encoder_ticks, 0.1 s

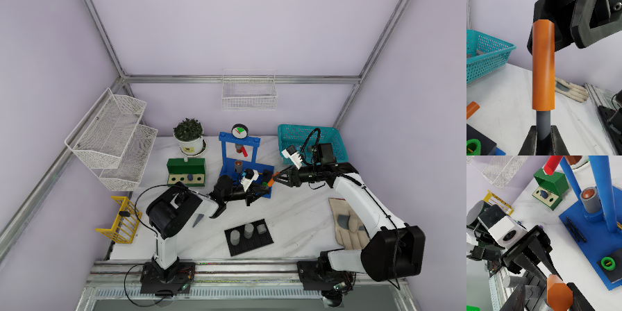R joints 8 78 65 -44 -55 -11, 291 -124 233, 21 85 -49, 67 -49 -56, 39. L joints -40 109 43 64 41 -15, 275 -83 159, 13 -99 -3, -95 -14 28, 11. Camera -117 57 869, 63 -1 -77, -1 -100 0
2135,2933,2787,1553,1426,1921,39,1588,3291,2539,2771,2518,1882,11

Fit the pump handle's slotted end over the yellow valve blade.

2154,2940,2771,1594,1455,1949,40,1588,3291,2539,2771,2518,1882,0
